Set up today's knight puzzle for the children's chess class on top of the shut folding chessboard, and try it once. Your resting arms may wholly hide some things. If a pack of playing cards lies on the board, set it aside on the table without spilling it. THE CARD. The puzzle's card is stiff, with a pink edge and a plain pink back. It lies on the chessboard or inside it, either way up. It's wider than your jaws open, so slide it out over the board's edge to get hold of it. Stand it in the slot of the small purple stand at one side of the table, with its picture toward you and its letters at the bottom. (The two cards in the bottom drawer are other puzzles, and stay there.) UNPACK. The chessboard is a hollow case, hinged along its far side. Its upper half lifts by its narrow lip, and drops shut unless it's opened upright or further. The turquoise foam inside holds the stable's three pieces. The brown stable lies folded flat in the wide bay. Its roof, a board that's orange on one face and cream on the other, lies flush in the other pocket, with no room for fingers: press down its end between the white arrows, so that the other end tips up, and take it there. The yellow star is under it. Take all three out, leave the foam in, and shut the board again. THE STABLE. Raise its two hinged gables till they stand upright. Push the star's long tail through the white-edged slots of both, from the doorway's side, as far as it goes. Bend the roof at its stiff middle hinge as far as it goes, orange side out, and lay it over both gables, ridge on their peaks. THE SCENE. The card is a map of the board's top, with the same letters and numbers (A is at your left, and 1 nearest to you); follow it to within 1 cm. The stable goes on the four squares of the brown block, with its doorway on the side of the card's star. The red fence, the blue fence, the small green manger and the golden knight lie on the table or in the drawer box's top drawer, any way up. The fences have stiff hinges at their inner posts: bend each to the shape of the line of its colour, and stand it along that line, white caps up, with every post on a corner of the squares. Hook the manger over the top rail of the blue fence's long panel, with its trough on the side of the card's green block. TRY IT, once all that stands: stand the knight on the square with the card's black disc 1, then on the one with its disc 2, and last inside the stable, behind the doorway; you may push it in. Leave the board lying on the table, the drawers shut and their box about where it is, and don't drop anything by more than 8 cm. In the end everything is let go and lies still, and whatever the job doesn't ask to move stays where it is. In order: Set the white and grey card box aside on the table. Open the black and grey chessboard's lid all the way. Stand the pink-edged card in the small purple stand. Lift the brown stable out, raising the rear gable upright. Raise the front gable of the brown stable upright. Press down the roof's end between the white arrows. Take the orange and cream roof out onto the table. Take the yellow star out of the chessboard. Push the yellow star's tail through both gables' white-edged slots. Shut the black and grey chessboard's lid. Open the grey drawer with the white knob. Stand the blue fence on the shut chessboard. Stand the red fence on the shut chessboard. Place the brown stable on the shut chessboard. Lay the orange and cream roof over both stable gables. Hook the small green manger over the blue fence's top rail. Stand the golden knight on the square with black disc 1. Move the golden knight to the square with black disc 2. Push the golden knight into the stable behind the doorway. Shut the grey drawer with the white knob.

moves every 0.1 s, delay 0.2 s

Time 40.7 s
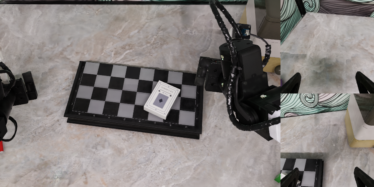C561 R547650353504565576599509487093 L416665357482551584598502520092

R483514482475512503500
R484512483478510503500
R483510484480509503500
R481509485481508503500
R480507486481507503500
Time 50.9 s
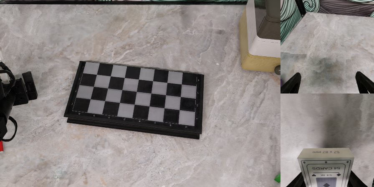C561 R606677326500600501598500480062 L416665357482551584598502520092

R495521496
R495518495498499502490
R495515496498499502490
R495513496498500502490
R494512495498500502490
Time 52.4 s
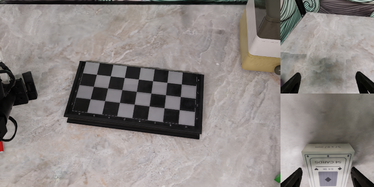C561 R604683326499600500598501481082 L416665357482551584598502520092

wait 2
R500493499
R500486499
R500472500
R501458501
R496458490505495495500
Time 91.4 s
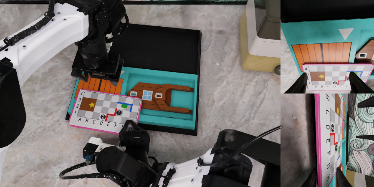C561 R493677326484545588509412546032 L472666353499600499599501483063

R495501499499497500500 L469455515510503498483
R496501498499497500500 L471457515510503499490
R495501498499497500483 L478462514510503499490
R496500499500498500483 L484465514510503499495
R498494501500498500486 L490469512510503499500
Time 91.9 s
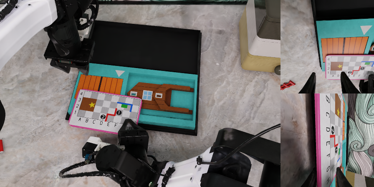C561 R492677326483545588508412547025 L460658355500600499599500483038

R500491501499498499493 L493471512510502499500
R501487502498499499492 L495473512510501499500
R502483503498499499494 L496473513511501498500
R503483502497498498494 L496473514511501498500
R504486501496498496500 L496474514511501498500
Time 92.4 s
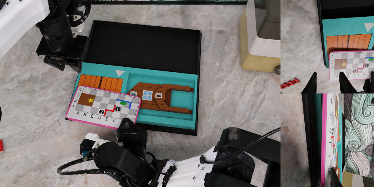C561 R491672328483542589512411544010 L458657355499600498598500482036

R504487501497498497500 L497474514511501499500
R504491499496498496500 L498476512510500499500
R503493498497498497495 L499484509508500499500
R503493498498498498495 L498495505504500500500
R503496497498499498500 L498503504
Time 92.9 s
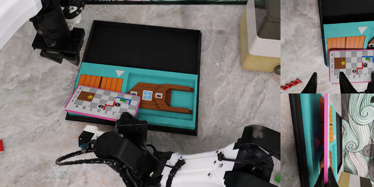C561 R491667330482543589510411545004 L458649357503600506598499481036

R503497496498499498500 L498507502
R503497496 L499507501
R503497496 L499507500
R503497496 L499507499
R503498497 L500507498
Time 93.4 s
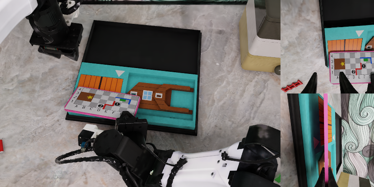C561 R491667330482544588509412546004 L458648358503600509598499481036

R502499499 L500506498
L500504499
L500503500
L501502500
L501502500
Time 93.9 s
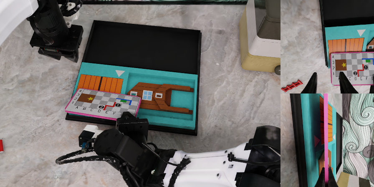C561 R492666329482545587508412547004 L457649358502600508598500481036

L501502500
L500502500
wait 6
L501498497503502498500
L501497494506504496500
L502494488511508492500
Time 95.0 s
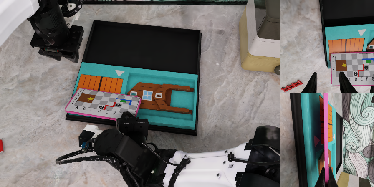C561 R492666329482545587508412547004 L457650358502600507598500481036

L504481488518511488500
L507470490525514484500
L509468494528516481500
L511471493530518480500
L513474492531520479500
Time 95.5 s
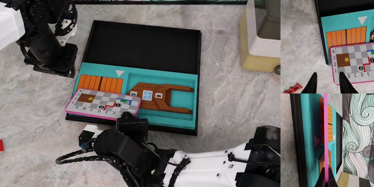C561 R492666329482545587508412547004 L455652348512598517595494470036

L514473489533522477500
L516469489536524475500
L517466487539526474500
L518464485540527474500
R500493500 L519462482541529474500
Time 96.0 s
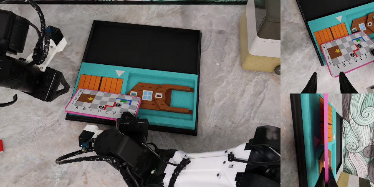C561 R492666329482545587508412547004 L455651338540584538584483448036

R501486500 L519460480542530474500
R500477500498500506497 L519460477543531474500
R498468501496500512497 L518460472544531474500
R494469502492501525497 L517460474540528478500
R491474503488502535497 L516461477536525481500
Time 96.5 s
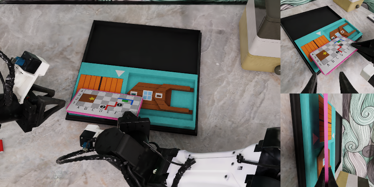C561 R493662328481547587509413549004 L457647328572550548562484424035

R489481503483502542497 L514462483530520486500
R488486501480501544497 L510468486524516490500
R486486500477500545497 L508474490519512494500
R483482499476500547497 L506478492515509496500
R482479498474499547497 L505484493511506498500
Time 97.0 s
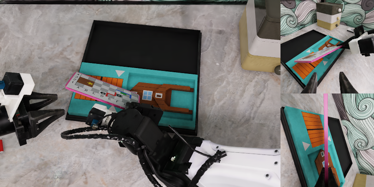C561 R494656330466550580544434561004 L459641323587525543546495411035

R482478497473499546497 L504488493508505498500
R481477497470499544497 L503489493507504498500
R481477496468498542497 L503489493507504498500
R481476496466498539497 L502491495506503499500
R481474495464498537497 L501493497504502499500
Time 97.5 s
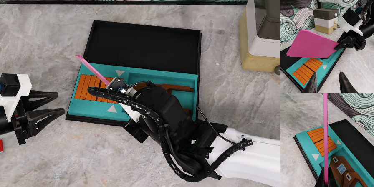C561 R493652332445552566569484570004 L460638322589521542543499410035

R480471495462498534497 L500497499
R481468495460498532497
R482470495458498528497
R484474494456498525497
R485480492454498521497
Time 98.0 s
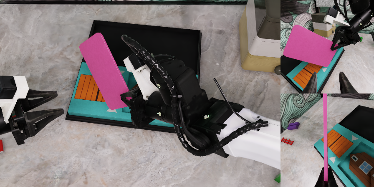C561 R491646333428552545568541561004 L461636321590518540541502409035

R487487491452498518497
R488491491451498515497
R489490491450499513497
R490488491450499511497
R491487491450499509497
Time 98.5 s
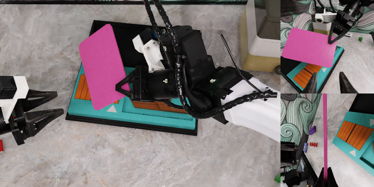C561 R488640333417552521556579524004 L461636321590518540541502409035

R492488491449500507497
R493489491449501505497
R494490490448501503497
R495489490448502502497
R495489491448502501497
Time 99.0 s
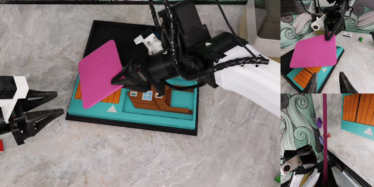C561 R486636334413550496549583474004 L461636321590518540541502409035

R496488491447503501497
R496488492447503500497
R497488492447504499497
R497487493447504498497
R498486493446504498497
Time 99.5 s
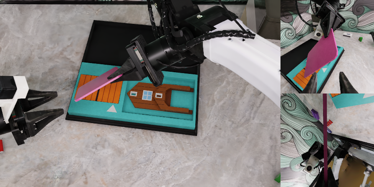C561 R485633333413542477545554429004 L461636321590518540541502409035

R498487494453503499497
R498489494460503499497
R499491495469502500497
R498491497477501501497
R498492499484500503497
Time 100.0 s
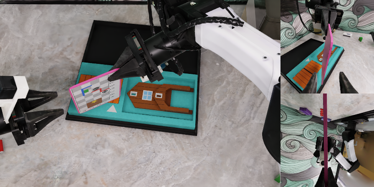C561 R485630332412532465541513410004 L460637321590518541541502409035

R498495501488499503497
R498497501491499504497
R498497501493499504497
R498498501493499504497
R498499501495499503497
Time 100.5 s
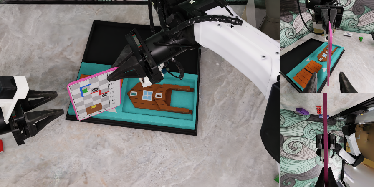C561 R484629331412529463540505408004 L460637321589518541541502409035

R498499501497499503497
R499497500
R500495500
R500497500
hold
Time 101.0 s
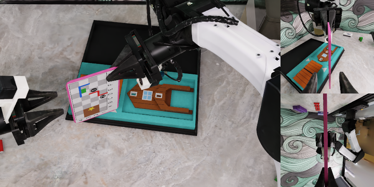C561 R484629332411525461540501409004 L460637321589518541541502409035

hold
hold
L505501502
L510502503500501501500
L515502505
L517502507
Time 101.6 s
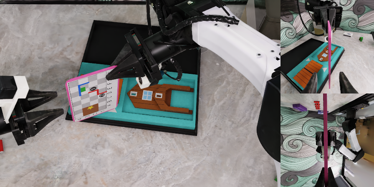C561 R484628332411524461540502409004 L461637322589519541542502409035

L517502510
L516502511
L515501511
L513500510
L510499508
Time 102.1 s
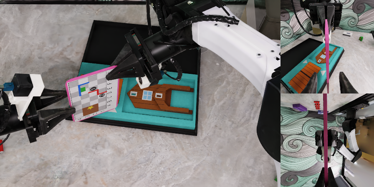C561 R484628332411524461540502409004 L467639324590520539540501408035

L508498507
L506498505
L505498503
L504498502
L504499502
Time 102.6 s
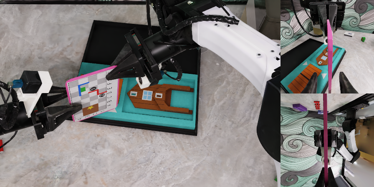C561 R484628332411524461540502409004 L469639325589520541541502409035

L504499501
L504499501
L503499501
L501499501
hold
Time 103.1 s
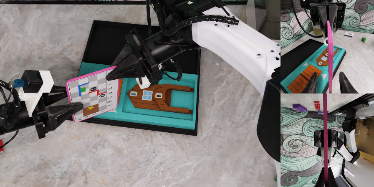C561 R484629332411524461540502408004 L470639326589520541541502409035

hold
L500499500501500499464
L500500500501500499464
L500500500500500499486
hold
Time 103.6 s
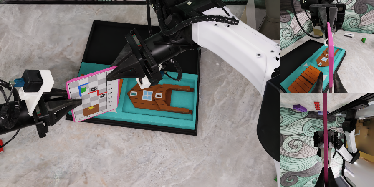C561 R484629332411525462540503408004 L470639326590519540541502409003

R500499498
R500498499
R500499499
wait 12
R500499499499500500527
R500499499499500500527
R500499500500500500520
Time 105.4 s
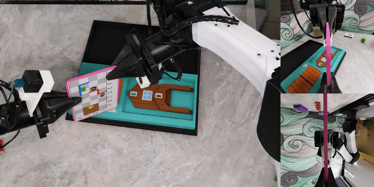C561 R484629332411525462540502408010 L470639326589519541541502409003

hold
hold
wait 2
R506497504
R512495507
R524492512
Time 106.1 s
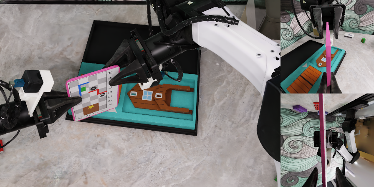C561 R484629332411525461540501408029 L470639326589518541541502409003

R534495516
R539510508509497495500 L497495501500500502498
R541522496520493490500 L493489502499499503498
R540528484530488486500 L488484503498499505498
R540526481538485484500 L483478504498499507498
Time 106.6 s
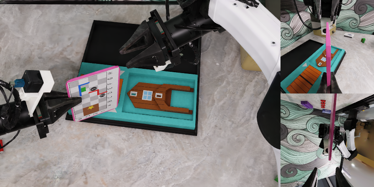C561 R496623338410528466539514409029 L470639325589520540541500409003

R543521480543483484500 L479482503496499509498
R545518483545481483500 L477490500493500510498
R547520489545480482500 L475497497490500512498
R546525493545479481500 L474500495488500512498
R547528494543477479500 L472502495487500514497
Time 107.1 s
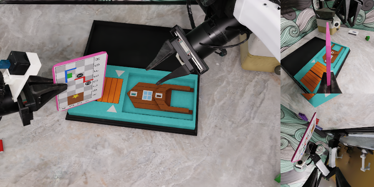C561 R510627329423557472558545432029 L461631330585530544545504411003

R547527496543476478500 L469505495486500515498
R548524498542475476500 L463507495484499517498
R548523499541474475500 L458508495483499520498
R549522500540473473500 L447511494479498524498
R549522501538472471500 L439513494477498528498
